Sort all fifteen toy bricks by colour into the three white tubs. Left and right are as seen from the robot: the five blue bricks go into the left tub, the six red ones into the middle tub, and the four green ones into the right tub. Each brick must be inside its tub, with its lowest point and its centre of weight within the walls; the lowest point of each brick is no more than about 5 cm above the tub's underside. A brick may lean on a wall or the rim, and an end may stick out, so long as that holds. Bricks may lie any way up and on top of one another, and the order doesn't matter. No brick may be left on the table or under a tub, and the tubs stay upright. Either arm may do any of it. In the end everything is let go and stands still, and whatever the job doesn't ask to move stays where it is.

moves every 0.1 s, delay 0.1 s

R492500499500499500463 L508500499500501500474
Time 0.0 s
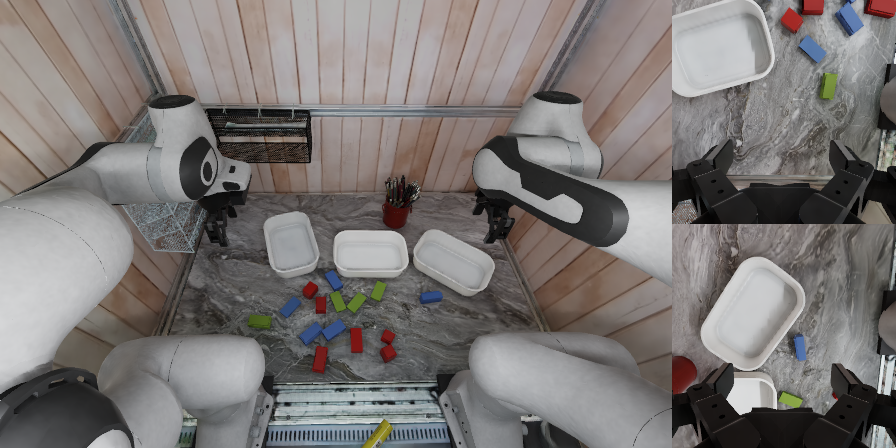C551 R592643363502600498499498400085e591559245 L435645361501600499502499400085e439558243

R484500497500497500463 L516500498500502500474
R463500494500492500466 L538500496500505499478
R449500490500489500476 L552500494499507499486
R438500489500485501485 L563503493499510498495
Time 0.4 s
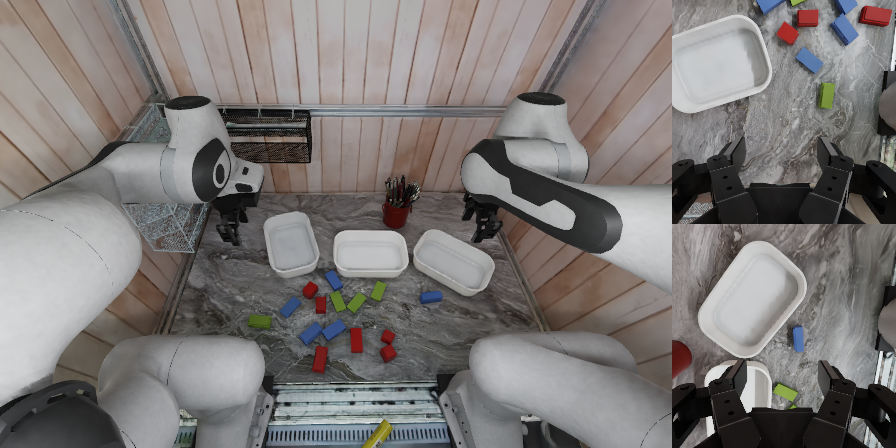C551 R578643361502600499510498401053e592559245 L449645360501600499495499400060e438558243

R438500489500482501494 L563505494499511498500
R439504490500479501500 L554523496499513497500
R438508491500478501500 L546540497499514498500
R447527492499477501500 L532557499500514497500
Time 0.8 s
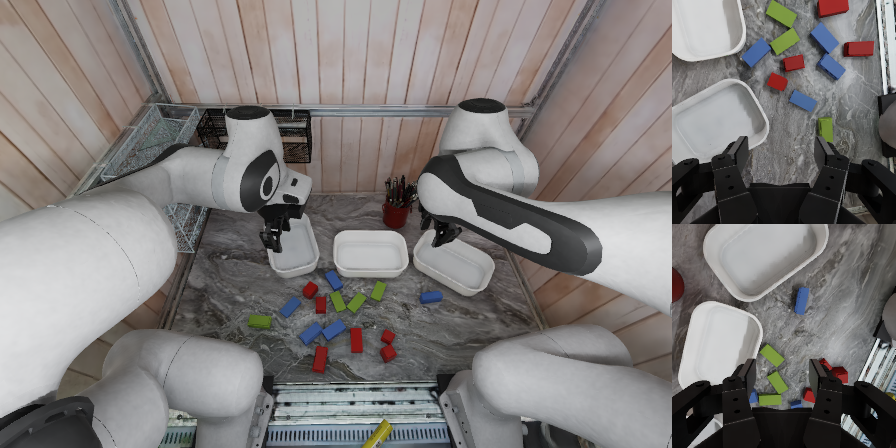C551 R552645356501600499540499408047e595558248 L472653357504600496475497403059e436556249

R457542494499476501500 L524561500500514497500
R471558497500476501500 L515562500500514497500
R478561498501477501500 L512564500500514497500
R486562499501478501500 L509563501501512497500
